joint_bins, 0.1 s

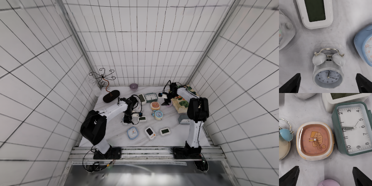R joints 4 125 100 -55 -33 -84, 449 -177 85, 10 55 -83, 99 -1 11, 93. L joints -31 99 69 -61 -1 61, 259 151 81, 0 1 -100, -100 5 0, 92. Camera -54 60 800, 65 0 -76, 0 -100 0

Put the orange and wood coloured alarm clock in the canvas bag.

128 129 128 128 129 127 254 128 128 128 128 128 128 254
